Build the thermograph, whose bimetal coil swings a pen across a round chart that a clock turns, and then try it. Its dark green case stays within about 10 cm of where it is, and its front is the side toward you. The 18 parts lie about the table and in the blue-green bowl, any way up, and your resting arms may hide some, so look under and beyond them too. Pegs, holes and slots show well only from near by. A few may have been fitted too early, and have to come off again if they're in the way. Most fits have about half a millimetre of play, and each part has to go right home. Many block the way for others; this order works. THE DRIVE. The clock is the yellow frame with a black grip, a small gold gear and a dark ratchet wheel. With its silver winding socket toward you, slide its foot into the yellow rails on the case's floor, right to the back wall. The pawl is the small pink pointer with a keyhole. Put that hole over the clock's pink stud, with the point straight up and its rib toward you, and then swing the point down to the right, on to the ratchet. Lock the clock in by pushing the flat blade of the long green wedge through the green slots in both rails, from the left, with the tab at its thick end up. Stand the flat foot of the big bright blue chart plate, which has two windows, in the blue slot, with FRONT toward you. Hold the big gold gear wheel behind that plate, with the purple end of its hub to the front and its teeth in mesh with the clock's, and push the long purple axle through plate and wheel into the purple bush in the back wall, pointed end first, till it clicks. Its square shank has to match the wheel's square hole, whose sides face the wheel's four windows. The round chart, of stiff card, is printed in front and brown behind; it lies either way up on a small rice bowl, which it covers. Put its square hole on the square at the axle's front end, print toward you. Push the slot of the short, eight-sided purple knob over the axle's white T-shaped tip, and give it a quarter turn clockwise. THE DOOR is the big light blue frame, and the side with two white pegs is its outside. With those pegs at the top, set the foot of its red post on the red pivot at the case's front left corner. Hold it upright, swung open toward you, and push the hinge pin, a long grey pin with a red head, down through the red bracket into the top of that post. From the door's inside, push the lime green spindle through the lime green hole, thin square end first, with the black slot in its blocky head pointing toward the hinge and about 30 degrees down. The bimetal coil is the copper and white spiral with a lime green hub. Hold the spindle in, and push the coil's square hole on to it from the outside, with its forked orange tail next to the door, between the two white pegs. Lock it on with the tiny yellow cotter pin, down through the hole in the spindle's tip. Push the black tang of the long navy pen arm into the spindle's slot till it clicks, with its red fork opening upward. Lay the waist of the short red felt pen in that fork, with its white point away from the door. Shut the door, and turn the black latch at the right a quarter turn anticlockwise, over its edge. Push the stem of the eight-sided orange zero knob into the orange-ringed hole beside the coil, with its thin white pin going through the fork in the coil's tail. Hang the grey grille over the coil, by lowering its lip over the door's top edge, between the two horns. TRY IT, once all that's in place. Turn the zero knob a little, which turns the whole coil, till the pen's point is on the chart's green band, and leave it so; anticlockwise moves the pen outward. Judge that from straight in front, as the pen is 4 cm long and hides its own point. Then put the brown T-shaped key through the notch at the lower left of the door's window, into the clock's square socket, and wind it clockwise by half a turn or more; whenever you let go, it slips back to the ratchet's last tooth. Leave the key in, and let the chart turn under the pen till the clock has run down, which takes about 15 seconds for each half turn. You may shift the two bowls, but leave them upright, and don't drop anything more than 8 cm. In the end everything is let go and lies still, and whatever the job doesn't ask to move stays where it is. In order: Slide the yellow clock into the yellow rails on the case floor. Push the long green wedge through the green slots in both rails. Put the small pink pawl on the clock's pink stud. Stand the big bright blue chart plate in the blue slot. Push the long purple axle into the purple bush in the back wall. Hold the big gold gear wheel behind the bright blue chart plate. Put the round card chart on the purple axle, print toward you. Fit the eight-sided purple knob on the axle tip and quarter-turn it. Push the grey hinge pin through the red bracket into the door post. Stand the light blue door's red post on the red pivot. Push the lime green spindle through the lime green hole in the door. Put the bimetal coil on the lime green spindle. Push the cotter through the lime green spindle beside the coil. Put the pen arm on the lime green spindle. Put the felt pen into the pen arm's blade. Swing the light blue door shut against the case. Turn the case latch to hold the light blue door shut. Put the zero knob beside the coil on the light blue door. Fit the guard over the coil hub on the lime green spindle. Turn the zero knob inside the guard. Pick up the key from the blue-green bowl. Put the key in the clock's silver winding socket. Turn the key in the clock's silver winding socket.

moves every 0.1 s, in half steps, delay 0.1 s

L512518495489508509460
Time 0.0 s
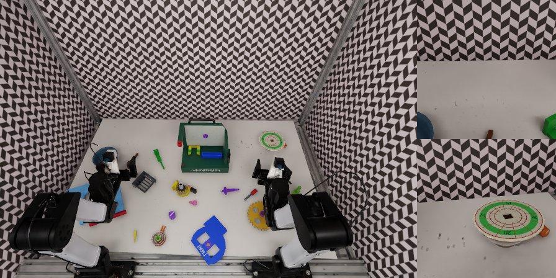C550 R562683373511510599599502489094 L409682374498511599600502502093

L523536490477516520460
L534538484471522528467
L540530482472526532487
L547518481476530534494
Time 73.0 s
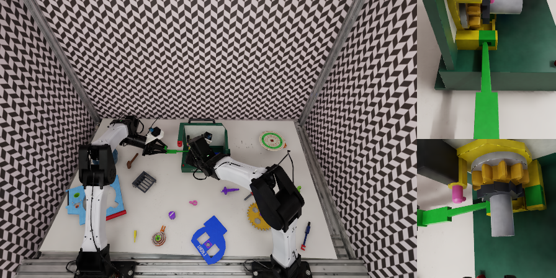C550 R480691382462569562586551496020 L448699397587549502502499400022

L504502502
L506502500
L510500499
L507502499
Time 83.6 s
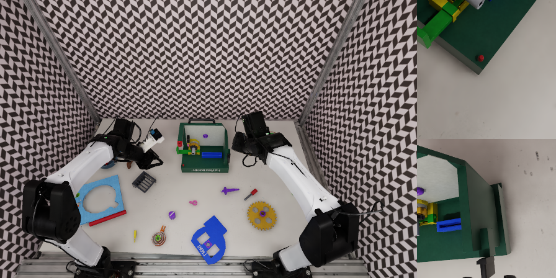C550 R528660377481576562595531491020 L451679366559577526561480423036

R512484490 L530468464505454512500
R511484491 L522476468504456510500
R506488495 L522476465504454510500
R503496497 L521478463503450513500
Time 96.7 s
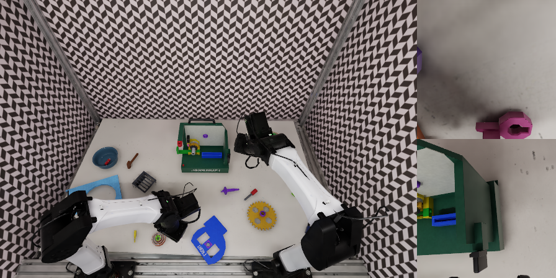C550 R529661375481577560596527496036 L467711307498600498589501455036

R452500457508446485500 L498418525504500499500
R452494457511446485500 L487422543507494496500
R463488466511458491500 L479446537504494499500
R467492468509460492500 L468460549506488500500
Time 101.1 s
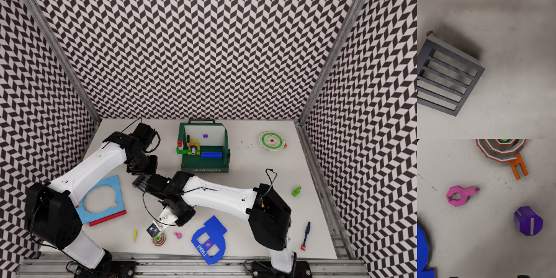C550 R472693316489599501426491567036 L441682356504598520600496501036

R498502470497472484500
R497504469497472484500
R498504470495474485500
R506502476497480487500
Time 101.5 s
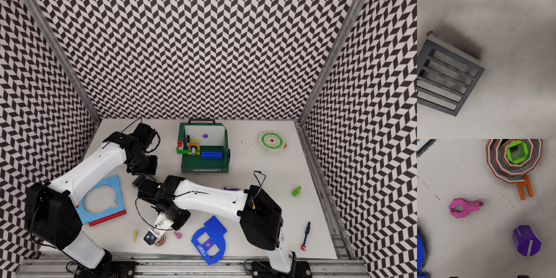C550 R469694313493600501418493557036 L441682356504598520600496501036

R506500479495484488500
R504498478496484490500
R500500476495484488500
R501500473495484488500
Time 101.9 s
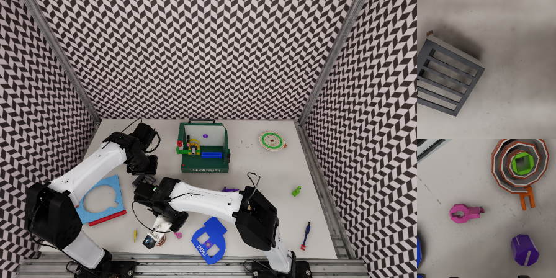C550 R468695312495600501415495552036 L441682356504598520600496501036

R504500478495488488500
R511498482496490490500
R514496485495494491500
R514494485495494491500
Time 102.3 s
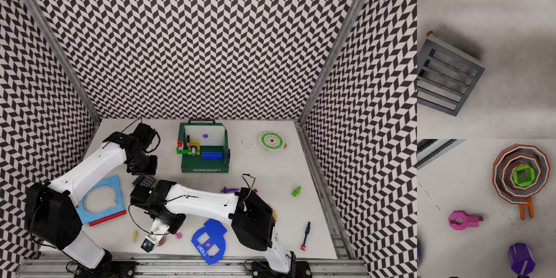C550 R466695310496600501413496549036 L441682356504598520600496501036

R514494485495494491500
R514494485495494491500
R512496487496496493500
R509500489496498495500
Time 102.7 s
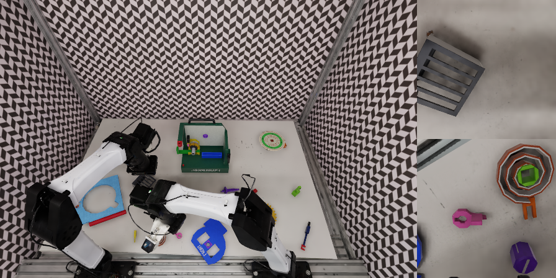C550 R467695310498600501412497547036 L441682356504598520600496501036

R506502492
R502502496
hold
hold
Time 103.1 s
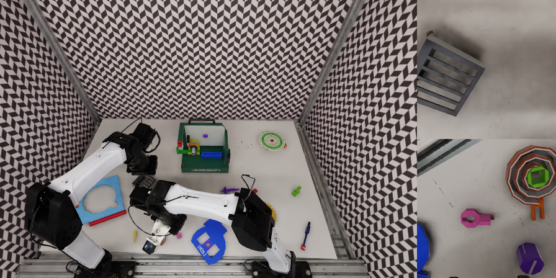C550 R468695309500600500412500547036 L441682356504598520600496501036

hold
hold
hold
hold
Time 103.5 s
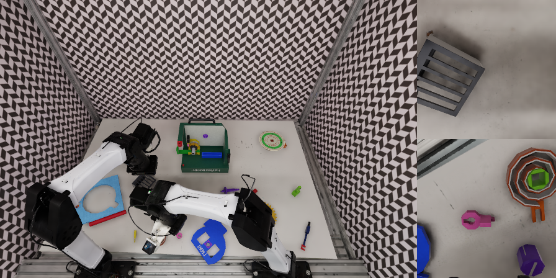C550 R468695309499600499411500547036 L441682356504598520600496501036

hold
R496530498
R493552498
R493558498501500502500
R492556497
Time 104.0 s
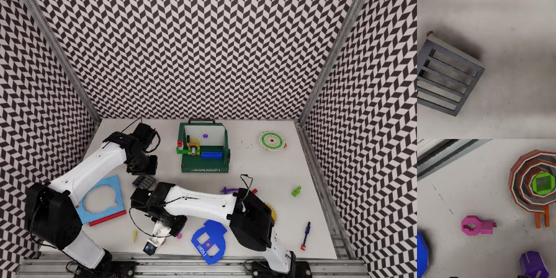C550 R468699308500600499411501546036 L441682356504598520600496501036

R489544496
R489538499
R489534499
R492526499
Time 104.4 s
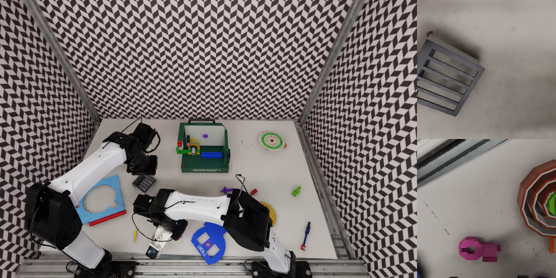C550 R468706307500600499411500546036 L441682356504598520600496501036

R494522500501502502500
R497520500
R500522500
R502524499
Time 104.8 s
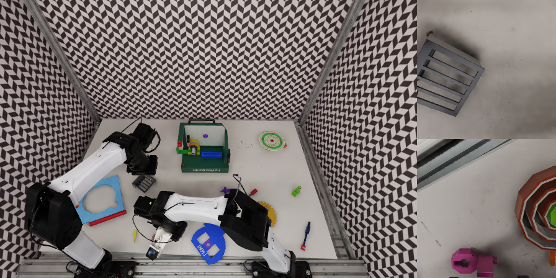C550 R467709307499600499411500546036 L441682356504598520600496501036

R502524499502502499500
R500518500
R500512500
R501508502
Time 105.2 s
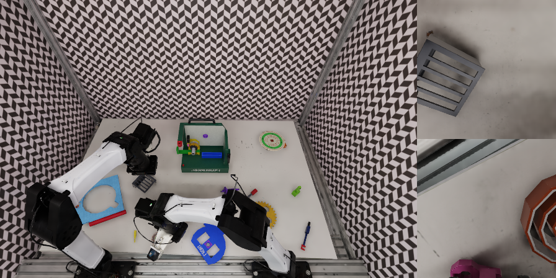C550 R468712307500600499411500545036 L441682356504598520600496501036

R501506502
R503504500
hold
hold
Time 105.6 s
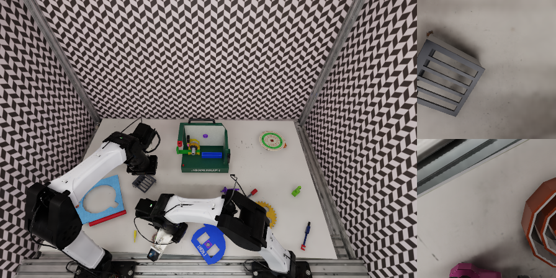C550 R468712307499600499411500546036 L441682356504598520600496501036

hold
hold
hold
hold
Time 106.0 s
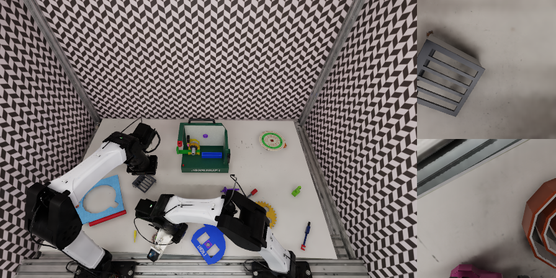C550 R468713307500600500411500546036 L441682356504598520600496501036

hold
R500500500500500500463
R500500500500500500463
R500500500500500500486
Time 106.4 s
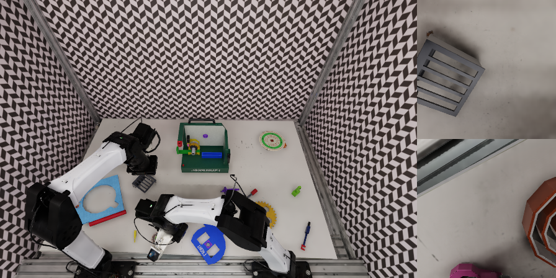C550 R468713307500600500411500546012 L441682356504598520600496501036

R500500500500500500490
R500500500500500500490
R500500500500500500490
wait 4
R497474508504502502490 L515492511504512489484
R492450518510506505490 L529486525506524479484
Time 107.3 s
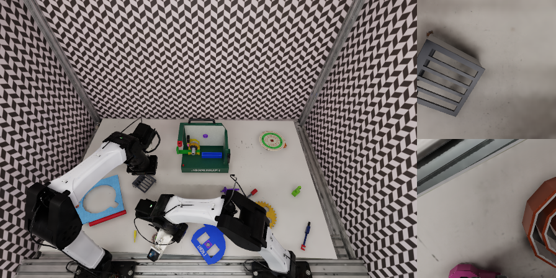C550 R468713307500600500411500546010 L441682356504598520600495501033

R488434532520512514490 L537476542511532470490
R481422545528516523490 L540468553512536465500
R485422556536520530490 L540466558514538461500
R490428562542522533490 L543464558514538461500
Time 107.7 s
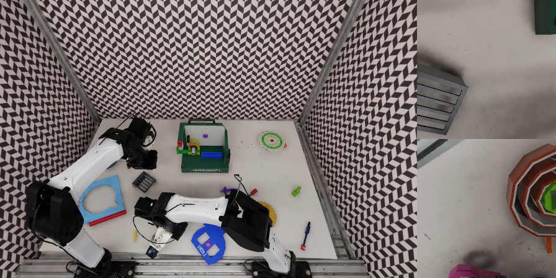C550 R467708311497600508414493550010 L443679363518596523598484489020

R495442565542526533490 L544464557516540460500
R494448569543526534490 L546462556514540458500
R489446573544526536490 L544460554514540458500
R486440576546528537490 L544458554516540457500
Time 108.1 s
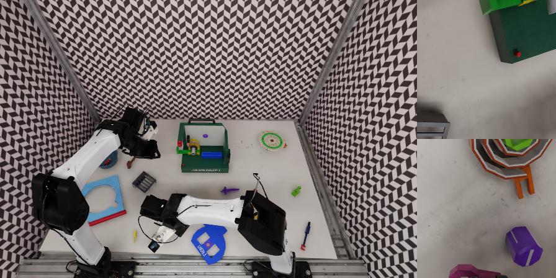C550 R469703317488596526421475555010 L447675373539589524591468474020

R485436577547528539490 L542460551514538458500
R485434577548528540490 L540460550514538458500
R487432577548528540490 L535464549514534464500
R489430579549528542490 L531468545512530468500
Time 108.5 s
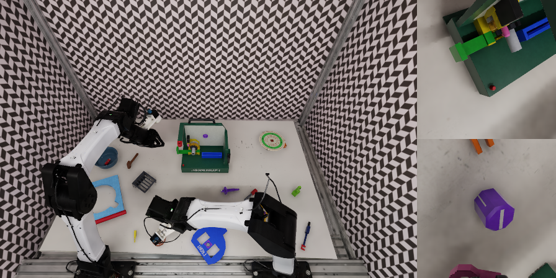C550 R471700325482587545430456557010 L450670384557579524579455458020

R489426579548530543490 L525476532507522475500
R490424580549530545490 L520482520504518480500
R491420582549530545490 L517488504501512486500
R493418580551530546490 L513490497501510489500
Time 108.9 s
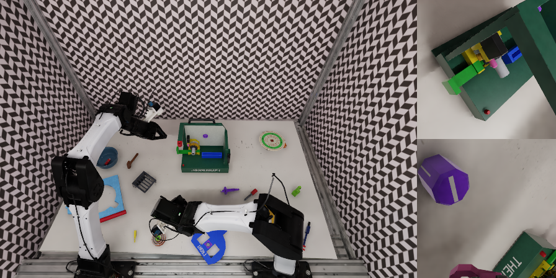C550 R471698332478574563442438553010 L452667391566572522571451450020

R493414580551530546490 L512492492501508492500
R493410577552530548490 L510494494499506493500
R494406579553528546490 L510494494499506493500
R496408578553528546490 L509494495499504493500
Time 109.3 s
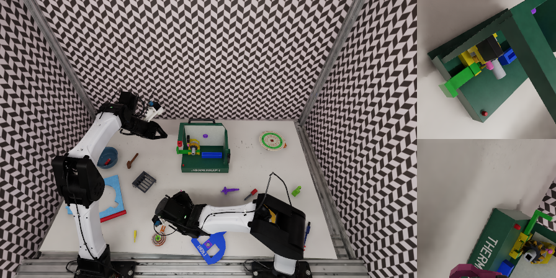C550 R472694341477557579458421544010 L453667391567571522569450449020

R498414584552528545490 L507496496500504494500
R499424588551528543490 L506498498
R505438594550528539490
R509442596550530539490
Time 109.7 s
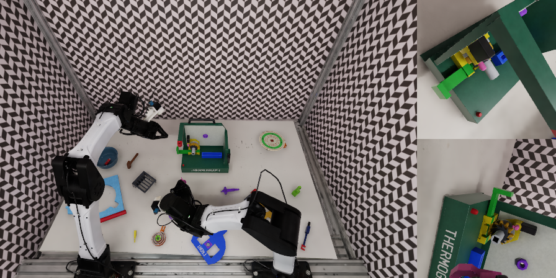C550 R472688351478536591475408530010 L454666390570569520567448447020

R510446600550528536490
R511448601547528536490
R507454603544526533490
R499454599540522531490
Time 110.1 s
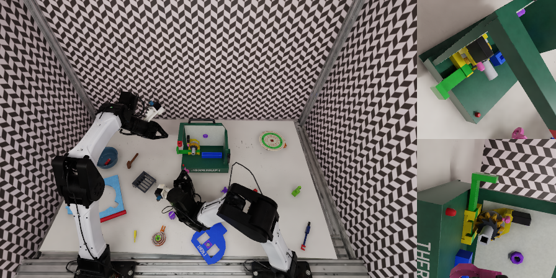C550 R474692365487518598484403516010 L454666390570569520567448447020

R498448571532516528490
R501450560525512523490
R503450556521512521490
R501454550517510520490
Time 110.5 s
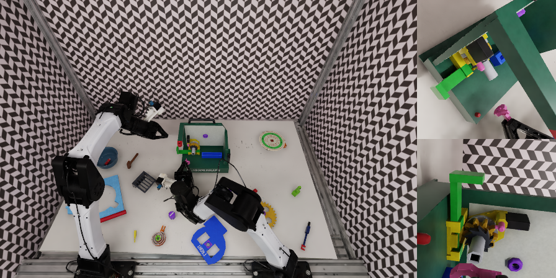C550 R473692376493507600491401507010 L454666390570569520567448447020

R505462549514508517490
R505464543512506514490
R503464543512504514490
R500466534510502512490
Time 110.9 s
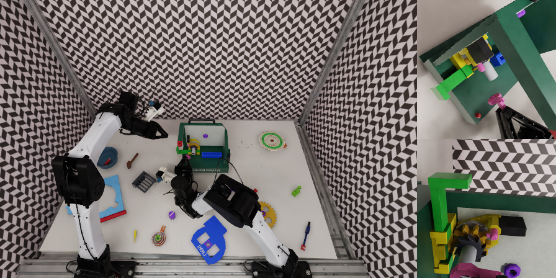C550 R474691381497504600494400504010 L454666390570569520567448447020

R499468530509500511490
R498470528509500511490
R498470531509500511490
R499470533508500509490
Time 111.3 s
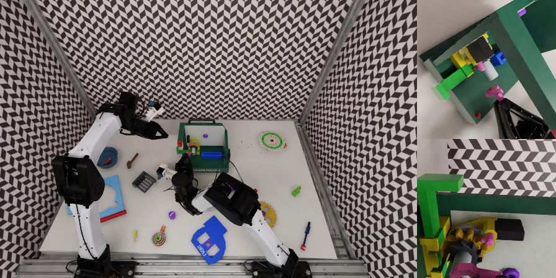C550 R474690384497503600496400503010 L454666390570569520567448447020

R500472534509502508490
R499472530509502508490
R498474523508500506490
R499474517507500508490
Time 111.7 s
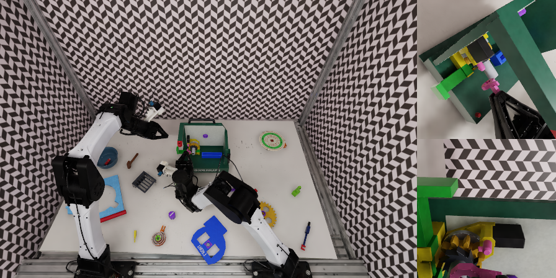C550 R474690387498503600496400503010 L454666390570569520567448447020

R500472516507500508490
R500472516508500509490
R500470516508500509490
R500470513508502509490
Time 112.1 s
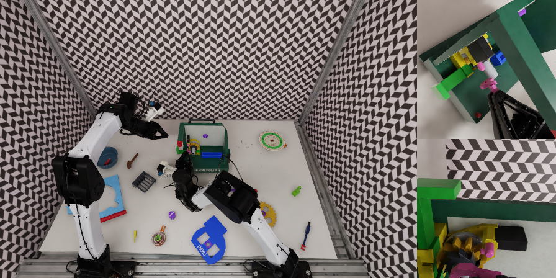C550 R474690388498503600495400503010 L454666390570569520567448447020

R499476508507500508490
R498484501505500506490
R500492500
R500496500
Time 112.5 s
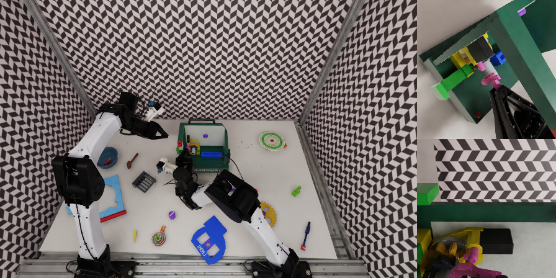C550 R474687389498500600499400500010 L454666390570569520567448447020

hold
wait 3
R500502506
R499504508499502498490
R500504513
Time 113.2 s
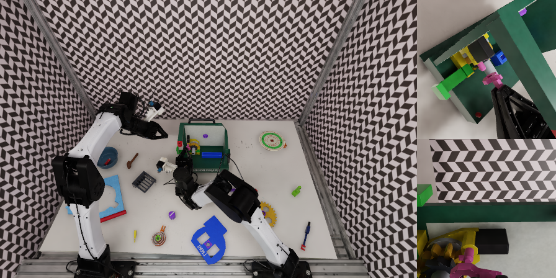C550 R474686389498499600500400499010 L454666390570569520567448447020

R500508513
R501512510
R500516506496502495490
R498518501496500495490
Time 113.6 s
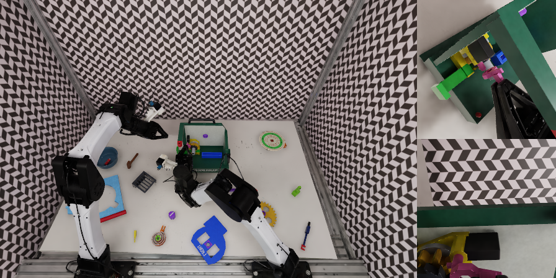C550 R474684391499498600502400498010 L454666390570569520567448447020

R500518500496500495490
R500516500496500495490
R500516500496500495490
R500514500
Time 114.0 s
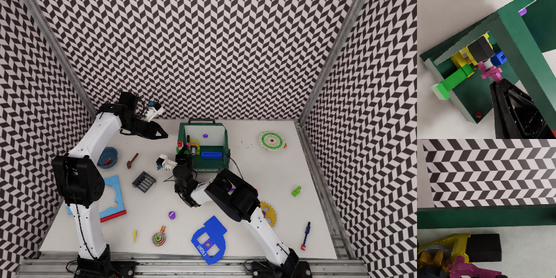C550 R474685392499498600501400498010 L454666390570569520567448447020

R500512500
R502506499
hold
hold
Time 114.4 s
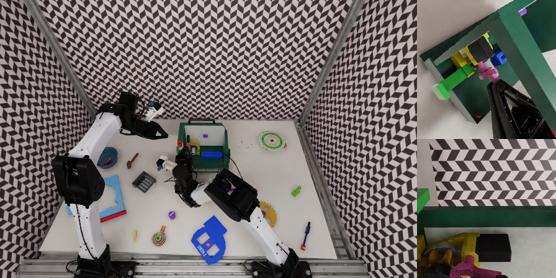C550 R473686392499500600499400500010 L454666390570569520567448447020

hold
R500500500
R501498502500502503490
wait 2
R500498503
R498498504
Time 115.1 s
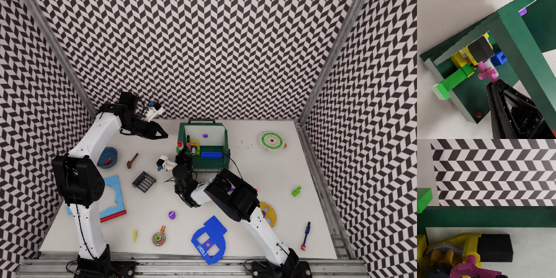C550 R473687392499500600499400500010 L454666390570569520567448447020

R498496504
R500496506
R500498506
R500500506
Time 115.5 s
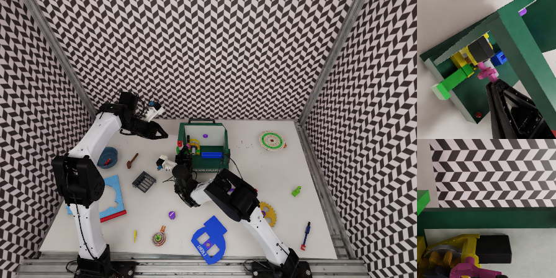C550 R473686392499500600500400500010 L454666390570569520567448447020

R500500506
R500500506
R500500506
R501498507
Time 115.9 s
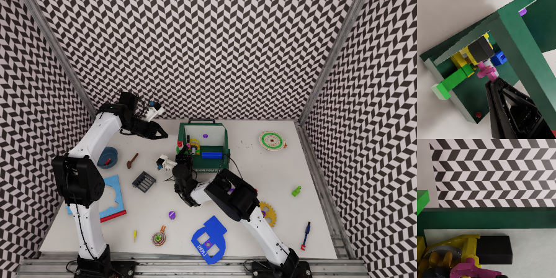C550 R473687392499500600500400500010 L454666390570569520567448447020

R501498504
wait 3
R501500504
R499500508
R500500513
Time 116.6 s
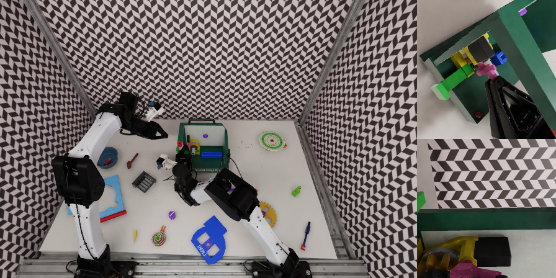C550 R473686393500500600501400500010 L454666390570569520567448447020

R499502514
R502500511
R505498509
R508496509
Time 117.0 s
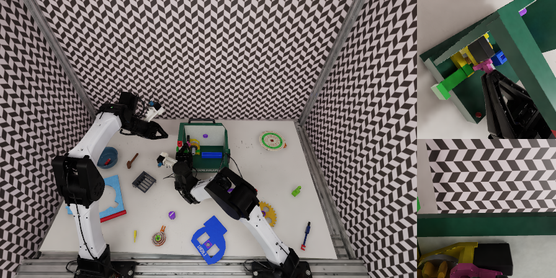C550 R473686395500500600501400500010 L454666390570569520567448447020

R509494511500502500490
R511496509
R512494511
R508496506
R504500502
R499500498499500498490
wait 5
R502500499499500514490
R503500500498500531490
R506500500498500541490
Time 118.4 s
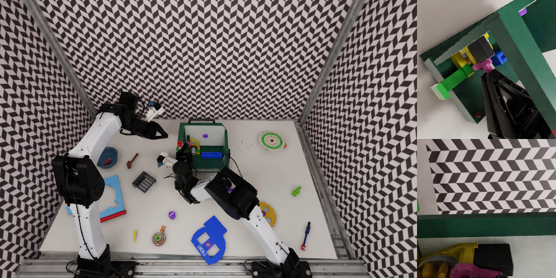C550 R474686395500500600504400500010 L454666390570569520567448447020

R507500499498500544490
R508502501497498545490
R508502501498498547490
R508502501497496548490
